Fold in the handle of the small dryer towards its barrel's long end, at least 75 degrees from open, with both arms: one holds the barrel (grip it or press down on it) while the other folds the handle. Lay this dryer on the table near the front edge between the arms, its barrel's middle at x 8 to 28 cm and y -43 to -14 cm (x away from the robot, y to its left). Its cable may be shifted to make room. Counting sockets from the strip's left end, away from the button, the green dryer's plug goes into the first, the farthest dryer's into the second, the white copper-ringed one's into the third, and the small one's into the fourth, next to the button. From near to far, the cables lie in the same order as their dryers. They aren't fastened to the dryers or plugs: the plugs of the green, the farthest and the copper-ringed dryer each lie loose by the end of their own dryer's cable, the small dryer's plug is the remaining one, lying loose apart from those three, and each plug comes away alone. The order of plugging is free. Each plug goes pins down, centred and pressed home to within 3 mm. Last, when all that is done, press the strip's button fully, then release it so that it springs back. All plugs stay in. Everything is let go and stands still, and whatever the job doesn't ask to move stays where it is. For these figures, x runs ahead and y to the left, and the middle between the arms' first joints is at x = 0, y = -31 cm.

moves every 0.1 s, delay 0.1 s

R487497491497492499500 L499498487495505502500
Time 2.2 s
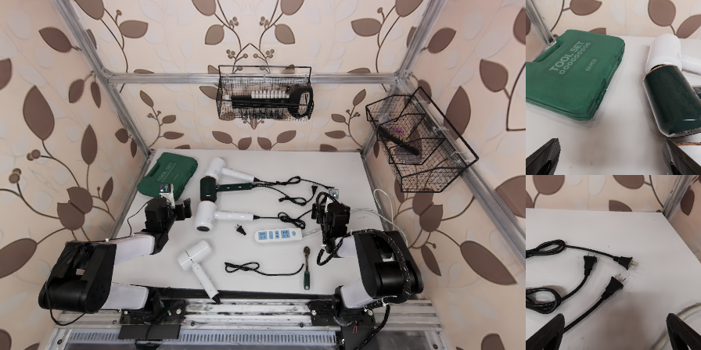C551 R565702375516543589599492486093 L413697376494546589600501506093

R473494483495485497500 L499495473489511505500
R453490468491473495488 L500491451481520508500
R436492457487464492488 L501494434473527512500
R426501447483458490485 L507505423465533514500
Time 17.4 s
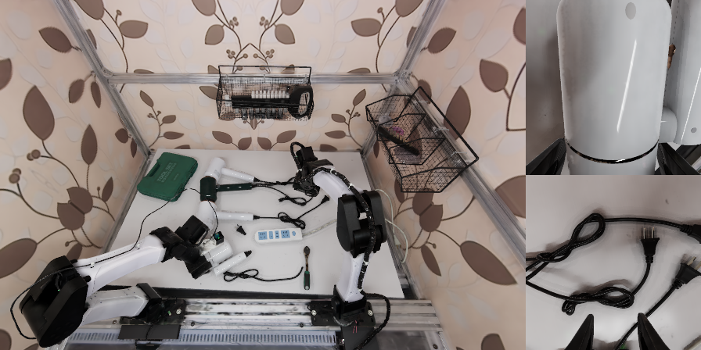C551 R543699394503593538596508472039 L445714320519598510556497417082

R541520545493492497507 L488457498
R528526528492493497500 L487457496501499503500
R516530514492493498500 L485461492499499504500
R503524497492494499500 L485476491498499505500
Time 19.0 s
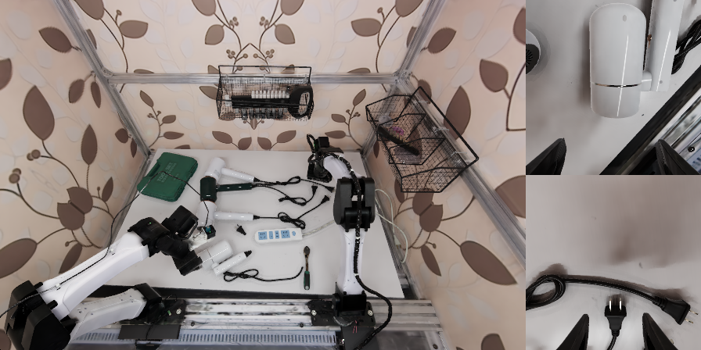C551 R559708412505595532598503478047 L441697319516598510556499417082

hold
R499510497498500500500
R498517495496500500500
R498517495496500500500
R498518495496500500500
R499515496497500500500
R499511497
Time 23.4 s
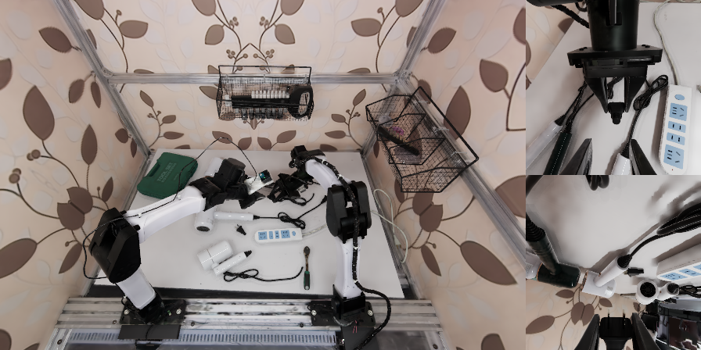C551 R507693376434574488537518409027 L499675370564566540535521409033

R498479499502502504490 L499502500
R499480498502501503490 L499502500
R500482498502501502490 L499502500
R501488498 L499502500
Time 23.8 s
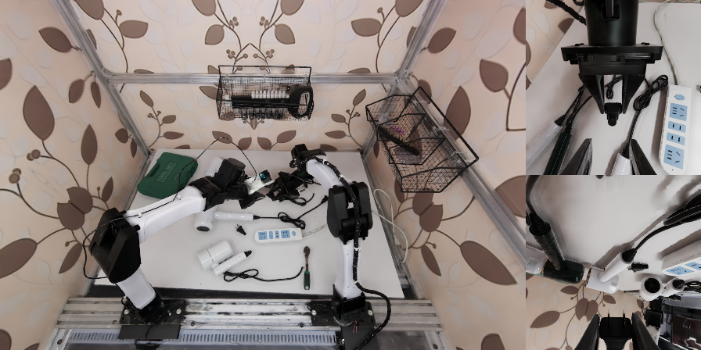C551 R507689376431572490535520409027 L499675370564566540535521409033

R501496499 L499502500
hold
R501502499
hold
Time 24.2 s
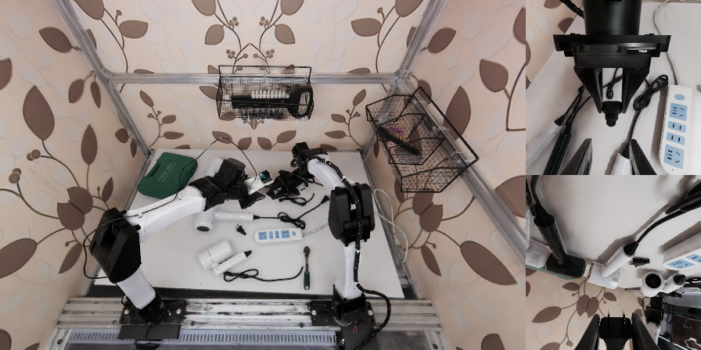C551 R506687375431571490535521409027 L499675370564566540535521409033

hold
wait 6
L507507502500500499500
L512512505500500498500
L512511505
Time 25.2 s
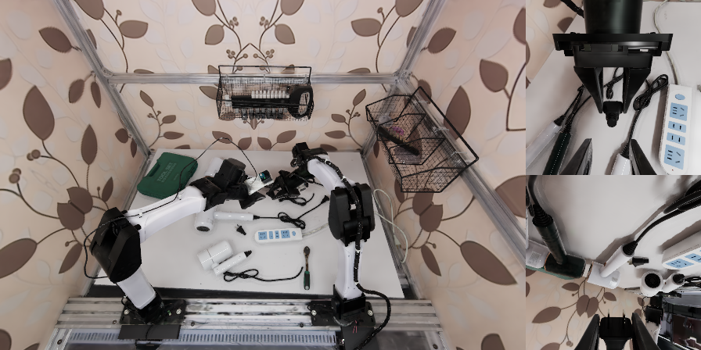C551 R507687375431571490535521408027 L499676370564566539535521409033

L513509506501500496500
L513504506502500495500
L512503506502500495500
L510506504501500497500
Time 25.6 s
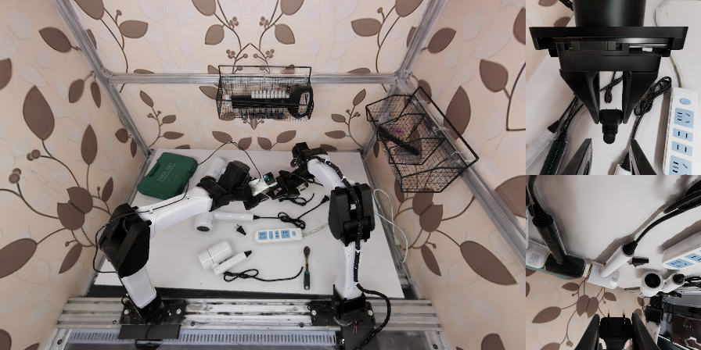C551 R507687375431571490535521408027 L503680372565565539534521408033

L509505503
L508504503
L508504504
L508503505
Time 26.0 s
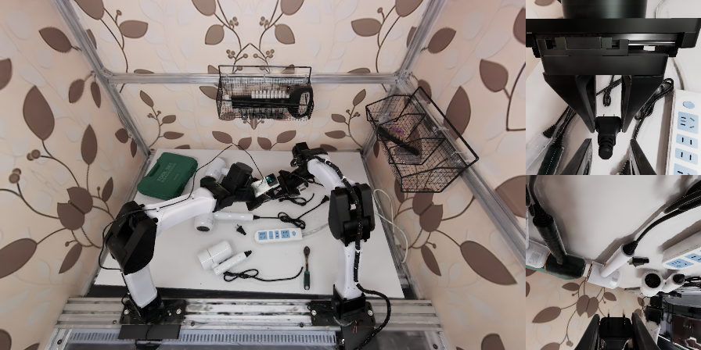C551 R507687375431571490535521408027 L505683372565565539534520408033

L508501505501499497500
L507497504501499497500
L506494504502499497500
L505492503502499497500
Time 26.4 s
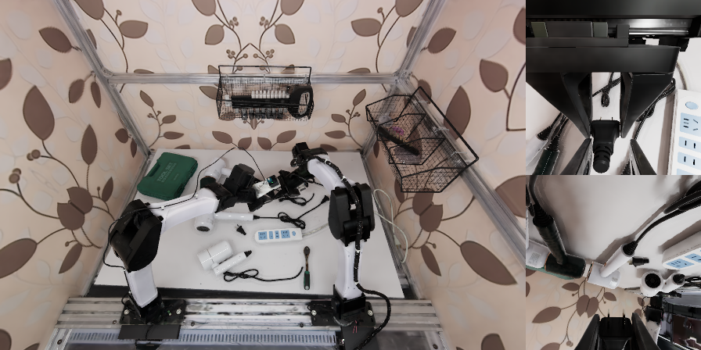C551 R507687375431571490535521408027 L506686373565566538534520408033

L504493503501499497500
L503493503501499497500
L503493503
L503494503
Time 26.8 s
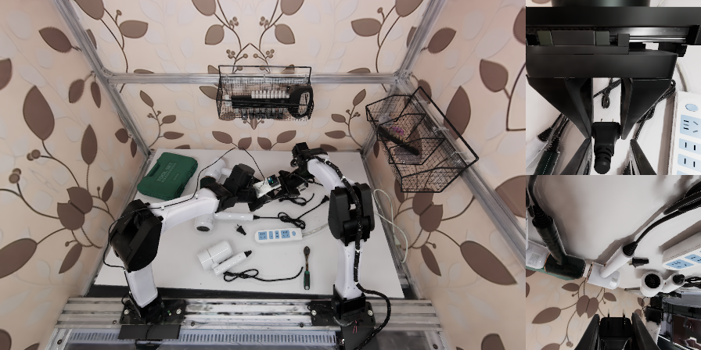C551 R507687375431572490535520408027 L506685373566565539534520408033

L502495502
L502496501
L501497501
L501498500
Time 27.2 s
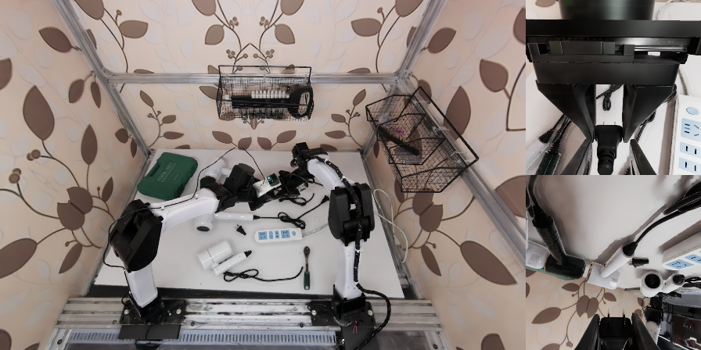C551 R507687375431572490535520408027 L507684374566564539535520409033

L501498500
hold
hold
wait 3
L499500501500500500487
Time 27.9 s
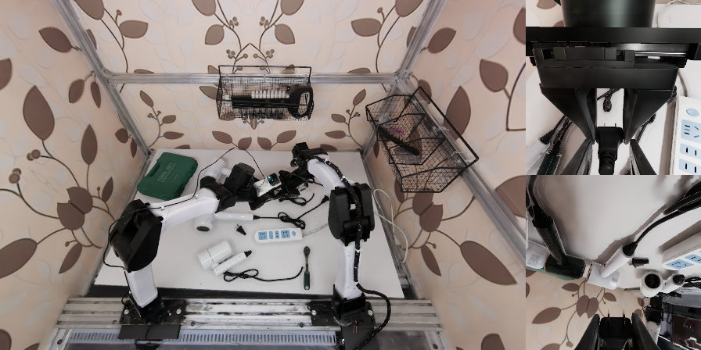C551 R507687375431572490535520408027 L507684374567563540535520409033

L499500503500500500487
L499500503500500500473
L499500502500500501479
L499501501500500501482
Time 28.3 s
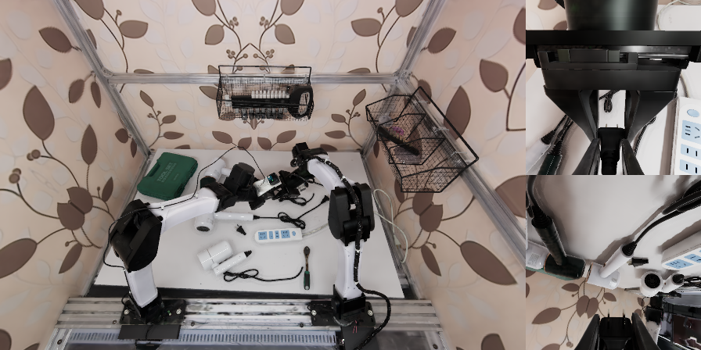C551 R507687375431572490535520408027 L507683374567563540536520409019

L499501501500500501482
L499501501500500501482
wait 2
R500500501500500500514
R500500501500500500514
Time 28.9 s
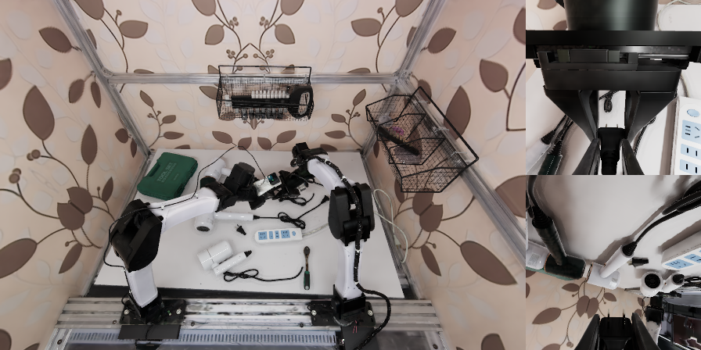C551 R507687375431572490534520408028 L507683374567563540535520409019

R500500501500500500511
L499502499
L499503499
L498503499
L498503500
L498503499
R511493501499503498500 L496501496497496501490
R523486504498506496500 L494500492494491502490
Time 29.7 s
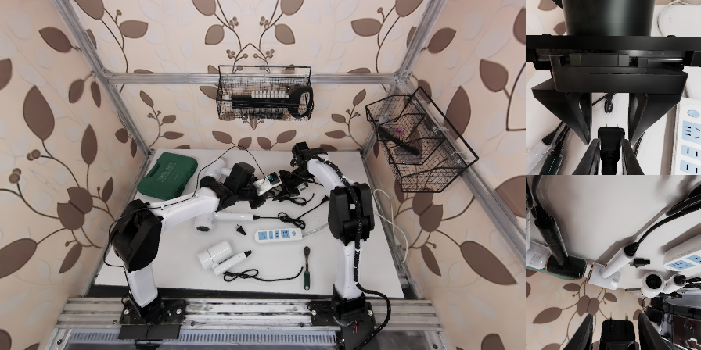C551 R507687376431572490534521408040 L507683374567563540535520409019

R546488514497516489500 L491502486488481503490
R568492523496525482500 L489502480484472504490
R581504528494533476500 L487500477481465505490
R585510530493536473500 L484497478481460505490
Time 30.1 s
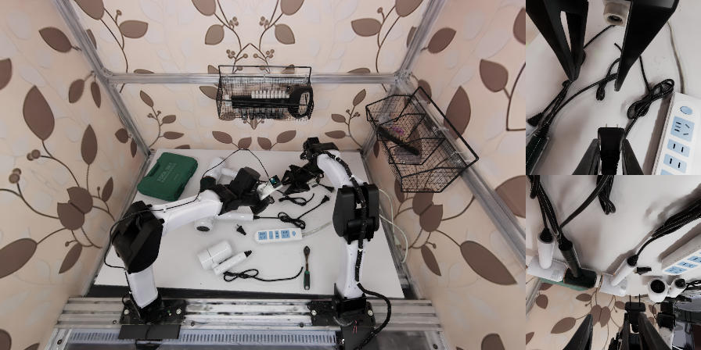C551 R520686382438578499521516404040 L506688369557572540547512413019

R584517531493537472505 L481494481481456505490
R585523532493537472505 L479498481480454506490
R586532532492536473505 L477506480479454507490
R587536532492536474500 L476516478477454509490
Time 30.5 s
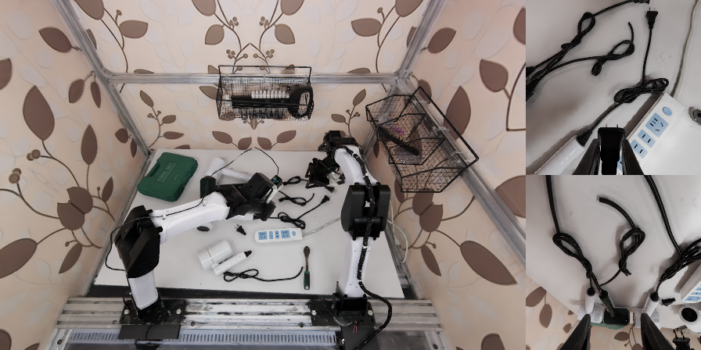C551 R546689393461591513489510401044 L506686362539582543575499433019

R585537531493535474500 L473527475475454511490
R582536530493534475500 L473529472475454512490
R563535521494528478500 L473530472476456512490
R547533512495523482500 L474530472477457512490
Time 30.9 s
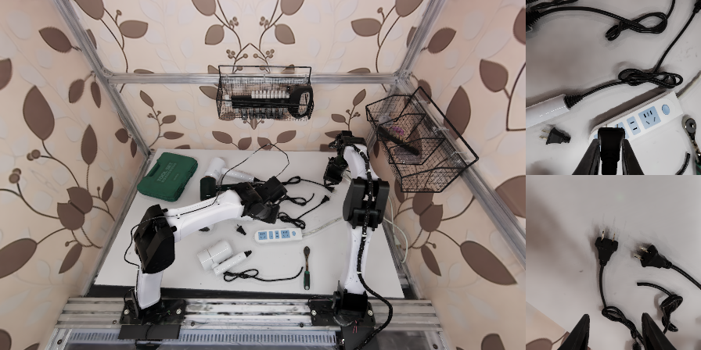C551 R570702405488598516459510409046 L504692355518593533595493468019

R527521501496515488500 L476531477482464511490
R516508501499509492500 L479532481485471509490
R510501501501505494500 L483522485490481506490
R507499501501504496500 L488511490494488504490
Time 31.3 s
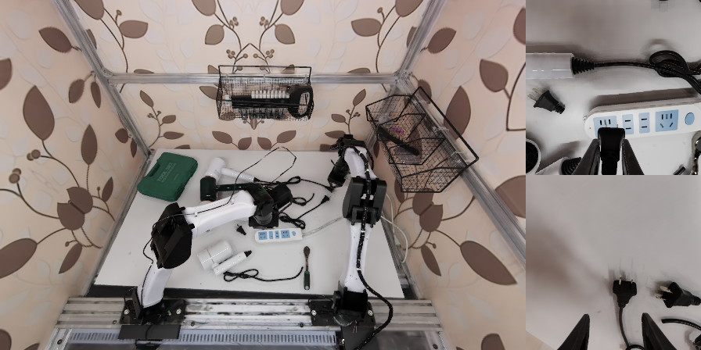C551 R578709406500599512448510415046 L501701350502598520600498500019

R506500500500503496500 L490504493497493504490
R505500499500502497500 L490503494498496504490
R504500499 L490503495498497504490
R502500499 L490503495498498504490
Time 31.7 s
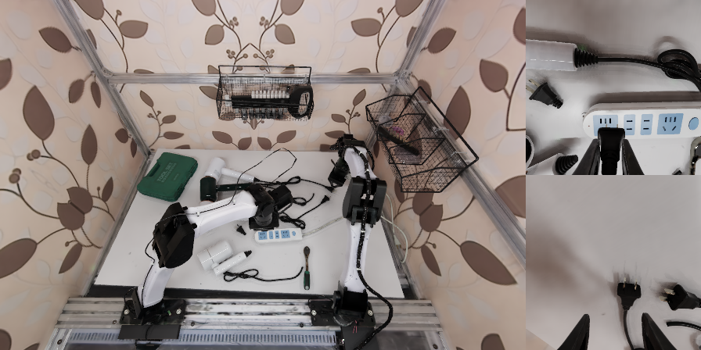C551 R580709407503599513446512417046 L500702349501598518600497507019

R501500498 L491503495498498504490
R500499498 L493503496499499503490
R500498499 L494502498
R500496500 L496502499
